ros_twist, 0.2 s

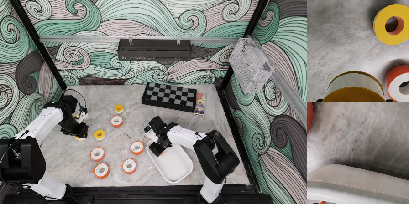R 268 -98 30, 16 16 -97, 73 -69 0, 69. L 299 308 111, 7 -3 -100, -22 -98 1, 57. Camera -131 -65 888, 64 0 -77, 0 -100 1

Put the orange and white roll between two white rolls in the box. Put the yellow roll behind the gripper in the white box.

right_twist: {linear: {x: 0.002, y: -0.001, z: 0.001}, angular: {x: 0.01, y: 0.01, z: 0.00}}
right_gripper: {position: 0.080}
left_twist: {linear: {x: -0.041, y: -0.139, z: 0.000}, angular: {x: 0.00, y: 0.03, z: -0.28}}
left_gripper: {position: 0.044}
